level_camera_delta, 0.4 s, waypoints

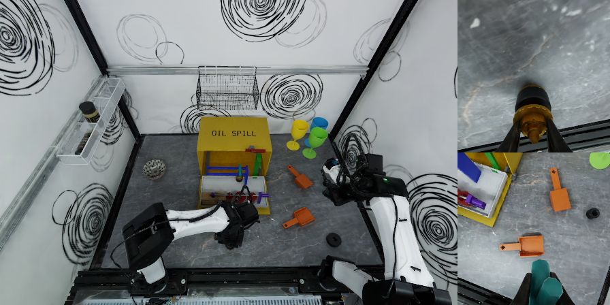R 373 670 367, -17 89 43, 93 0 36, 21. L 16 847 250, 3 100 -1, 97 -3 -23, 27. Camera 901, 1 77 64, 100 -1 0

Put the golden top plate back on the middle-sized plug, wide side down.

R500500501500498500488 L500512502500500501486
